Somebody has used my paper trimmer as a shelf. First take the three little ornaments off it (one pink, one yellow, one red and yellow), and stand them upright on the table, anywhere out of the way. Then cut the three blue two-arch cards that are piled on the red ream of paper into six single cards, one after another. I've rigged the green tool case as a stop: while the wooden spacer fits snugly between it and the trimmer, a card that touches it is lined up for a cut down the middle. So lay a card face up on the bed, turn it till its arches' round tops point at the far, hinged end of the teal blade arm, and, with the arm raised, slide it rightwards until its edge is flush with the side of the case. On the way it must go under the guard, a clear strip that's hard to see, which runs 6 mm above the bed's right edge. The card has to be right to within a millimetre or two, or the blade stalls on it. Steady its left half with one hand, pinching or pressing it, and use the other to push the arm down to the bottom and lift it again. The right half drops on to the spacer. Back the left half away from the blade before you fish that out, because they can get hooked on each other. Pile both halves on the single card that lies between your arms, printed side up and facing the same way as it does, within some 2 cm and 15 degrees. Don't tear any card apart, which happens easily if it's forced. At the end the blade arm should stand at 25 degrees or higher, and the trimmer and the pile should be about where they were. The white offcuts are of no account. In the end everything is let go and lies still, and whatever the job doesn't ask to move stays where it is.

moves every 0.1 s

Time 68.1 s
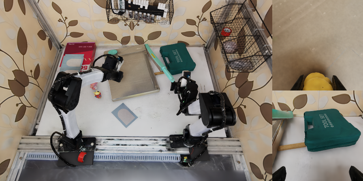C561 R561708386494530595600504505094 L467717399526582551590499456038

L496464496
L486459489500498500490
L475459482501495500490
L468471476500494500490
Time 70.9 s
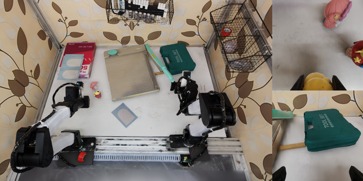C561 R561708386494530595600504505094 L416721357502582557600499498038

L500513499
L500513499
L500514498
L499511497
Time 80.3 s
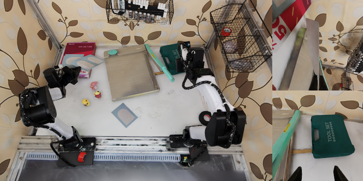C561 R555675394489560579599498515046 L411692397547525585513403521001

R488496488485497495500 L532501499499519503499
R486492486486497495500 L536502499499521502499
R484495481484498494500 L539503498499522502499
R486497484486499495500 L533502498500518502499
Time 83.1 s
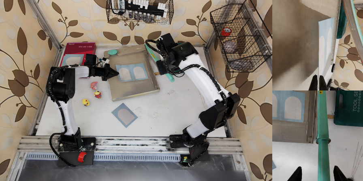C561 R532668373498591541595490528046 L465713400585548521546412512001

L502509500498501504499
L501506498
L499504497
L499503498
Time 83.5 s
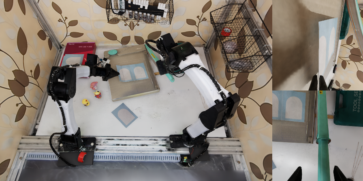C561 R532668373498591541595490528046 L466714400584549521548413512001

L499503498
L500503498
L500502498
L500502498
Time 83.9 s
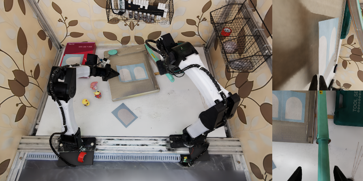C561 R532668373498591541595490528046 L466715400584550520549414512001

hold
hold
hold
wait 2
R503508503498500500500 L505501502501500499499
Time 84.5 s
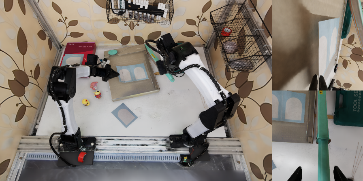C561 R532668373498591541595490528046 L466715399584551520549414513001

R507516505495501501500 L510503504502500500499
R509524507493502501500 L514504506
R510531508490502501500 L516503508
R506533506490501500500 L517500510502498499499
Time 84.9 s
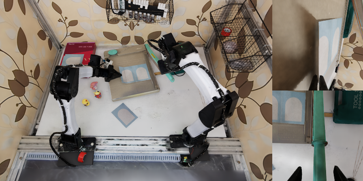C561 R534672375498593537596492525046 L470718399584551518550414511001

R503531504490499500500 L517499511502497499499
R501526502492498500500 L518498511502497499499
R501522501493498500500 L519497511502497499499
R501518500495499500500 L520497511
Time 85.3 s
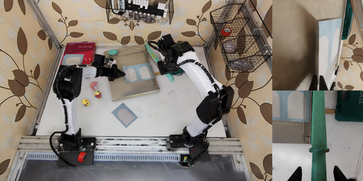C561 R534678377499595532596493525046 L476718401584550519549414510001

R501517499496499500500 L520498510
R501514498496499500500 L519497510
R502512497497499500500 L519498510
R502510497497499500500 L519498510
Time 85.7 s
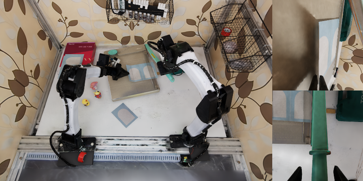C561 R534679377499595531596493525046 L482718403584550519550414510001

R502510497497499500500 L519498510
R502509497497499500500 L519498510
R502509497497499500500 L519498510
R502508497497499500500 L519498510
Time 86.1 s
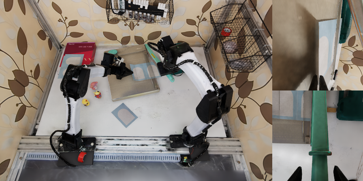C561 R534680377499595530596493526046 L489718404584551519550414510001

R501505498 L519498509
R500502499 L519498509
L519498509
L513498508
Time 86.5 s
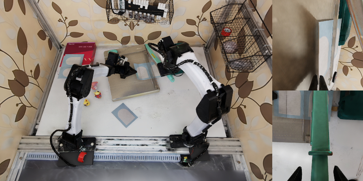C561 R534681377498596529596494526046 L495718406584551519550414510001

L511498507
L510498508
L508498508
L508498507500498499499
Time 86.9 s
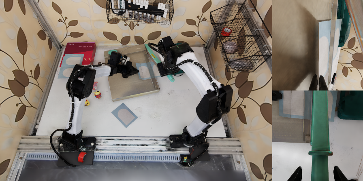C561 R534681377498596529596494527046 L498718407584551520550414510001

L507499506
L507499506
L508500505
L508499505499498499499
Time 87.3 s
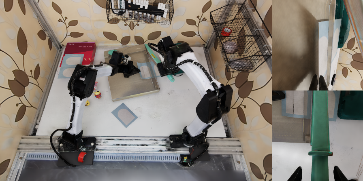C561 R534681377498596529596494527046 L500718408584550520550414509001

L507499505
L504500504
L502500503
L501500503
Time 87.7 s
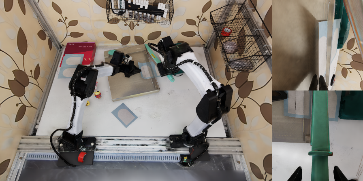C561 R534681377498596529596494527046 L501718408584550520549414510001

L501499503
L501499503
L501499503
L500499503
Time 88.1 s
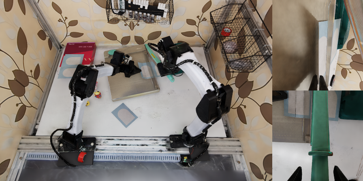C561 R534681377498596529596494527046 L501718408584550520549414511001

L500499503
L500499503
L500499502
hold
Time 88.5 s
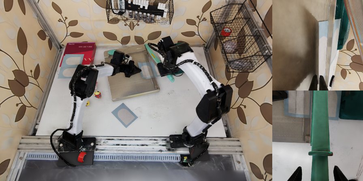C561 R534681377498596529596494527046 L502718408584550520549414512001

hold
hold
hold
hold
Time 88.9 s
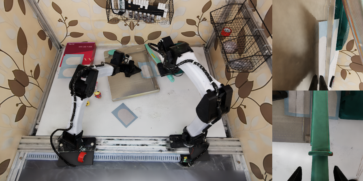C561 R534681377498596529596494527046 L502718409584550521549413511001

hold
hold
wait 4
R500500500500500500460
R500500500500500500460
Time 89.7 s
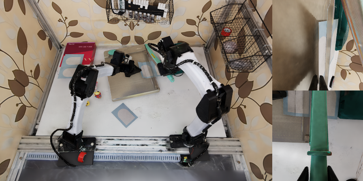C561 R535681377499596529596493526024 L502717409584550521549413511001

R500500500500500500475
R498500500500500501478
R498500500500500501478
R499500501500500501478
R500514496504500502490
R501528490508500502490
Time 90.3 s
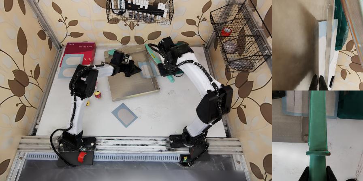C561 R535683376499595530596493526022 L502717409584550521549413511001

R501533488510500503490
R501536490511500503490
R501537492512500503490
R501527494509500503490
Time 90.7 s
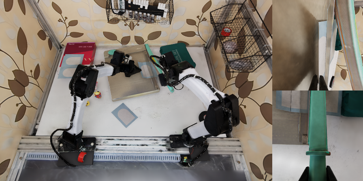C561 R536695372497592540596492525022 L502717409584550521549413511001

R500525496509500502490
R500525496509500503490
R500532496511500503490
R501534496511500503490
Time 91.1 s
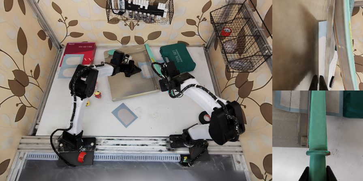C561 R537700370493586551597493525022 L502717409584550521548413511001

R501542494508501502490
R501550494506501501490 L499502499
R499550497506500500490 L498505499497498502499
R499553500506499500490 L497509499495497503499
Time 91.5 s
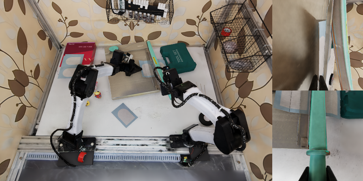C561 R537702368492581558598495521022 L503714409587545520545411504001

R498557502505498499490 L496512499493496504499
R498561502505498499490 L495513499493495504499
R498563503505497499490 L495514499492495505499
R499544502506498500490 L496509500495497503499
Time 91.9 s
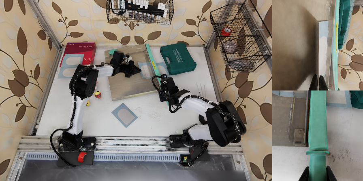C561 R537719367493580559597492522022 L502718409585549520548413511001

R499513503506499502490
R499503502504499501490
R498480504498499499490 L500498501
R498459505492498498490
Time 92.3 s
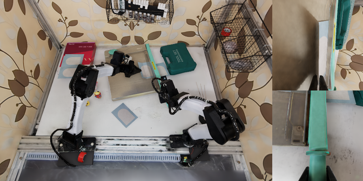C561 R537720367493581559597492522022 L502718409584550520548413511001

R497440508487498497490
R496429511486498497490
R495427514487498498490
R494429517487498498490
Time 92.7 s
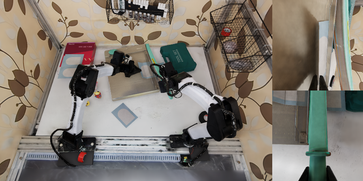C561 R537702370497591541597492524022 L502718409584550520549414511001

R493431520488498498490
R492433523488498498490
R493444521491498499490
R493454519493498500490
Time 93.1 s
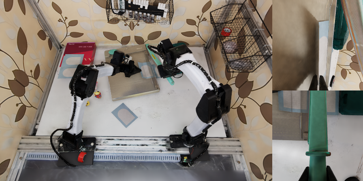C561 R535683376501597524596493525022 L502718409584550520549414511001

R495471513
R496482509
R497490506504499502490
R497490506505498502490
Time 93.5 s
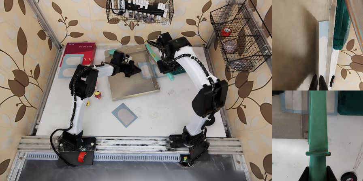C561 R535680377502598521596493526022 L502718409584550520549414511001

R497490506505498502490
R497491506505499502490
R497491505504499502490
R497491505504499502490
R497492505504499502490
R497493504504499501490
R498495504503499501490
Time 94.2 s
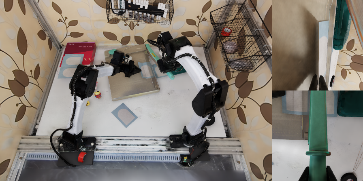C561 R535679378501598522596493526022 L502718409584550520549414511001

R499496503503499501490
R499496503
R499497503
R499497503
R499497503
R499497503
R499497503
R499498503
R500498502
R499498502
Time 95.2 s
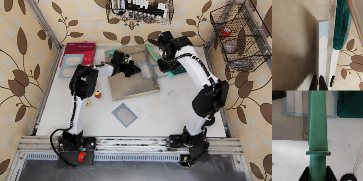C561 R535678378500597523596493526022 L502718409584550520549414511001

hold
hold
hold
hold
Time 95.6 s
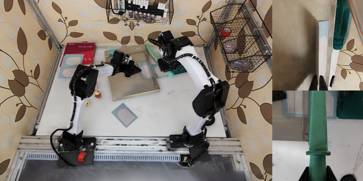C561 R535677379500597524596494526022 L502718409584550520549414511001

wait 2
R499502499
R499502499
R499502499499500500520 L497498499498499499499
R499502499499500500520 L494497499497499499499
R501488497503502503518 L486496497497499499499
R509481486500505504500 L479496494496499499499
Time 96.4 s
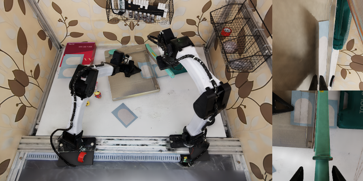C561 R532672382495594535596495528041 L501718409584550520549413512001

R515480489499510508500 L471496492497499499499
R518482495499514512500 L467496490
R521495501496518515500 L467490487
R522506505494520517500 L468484485
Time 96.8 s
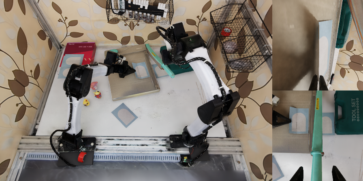C561 R535661384485587547598506520041 L491717407584551521548414515001

R523517504493520518500 L471475479499501500499
R524526502492520518500 L474468474
R519529497490516514500 L483474476
R518532498490515514500 L489477470498500501499
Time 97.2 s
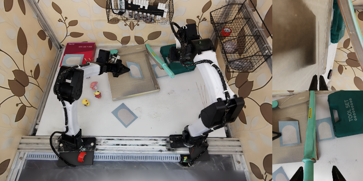C561 R542661388479582553598521506041 L483707403583551523548414514001

R519536499490515515500 L491482463497498502499
R519538497489514514500 L492488463495497503499
R519540498490515515500 L495488462496495504499
R516542499491515516500 L500491461496493504499
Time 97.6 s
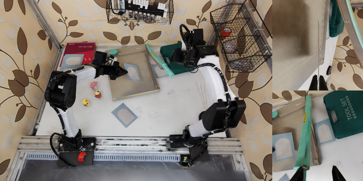C561 R547667389475578557594533497041 L480702392581553524551415517001

R514543498491515515500 L501498459495492505499
R511545499491515517481 L501498460495491504499
R511546501492516518481 L499497462497489504499
R510545500491515517489 L497498465497489504499
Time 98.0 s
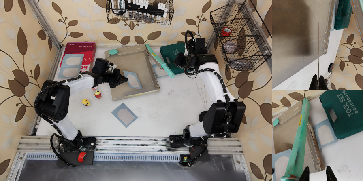C561 R550676391471574561588545487023 L481701377577559527554419523001

R507547500491515518500 L498497465497489504499
R504548502492515519500 L498497465498488503499
R504549500492515518500 L496501466497489503499
R503550499492516518500 L495503464497488503499
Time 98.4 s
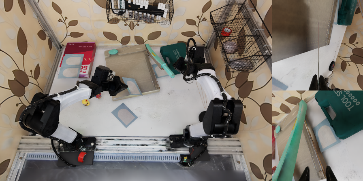C561 R550686393467569565579557479023 L481699365572561532555421528001

R501549500493516519500 L494503464497487503499
R501548499493515518500 L494505465496488503499
R500549499492516519500 L492505464496487503499
R499551500492517519500 L490508464495486504499
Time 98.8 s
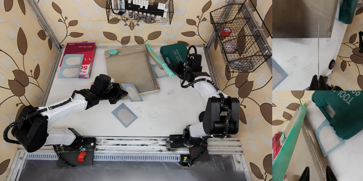C561 R549694394465561571567569474023 L481697352569562537554422531001

R499553499491516518500 L489511464495487504499
R499558498490516519500 L485514464495486504499
R498559498491516519500 L482518465495484505499
R499555497491515518500 L481519469495485505499
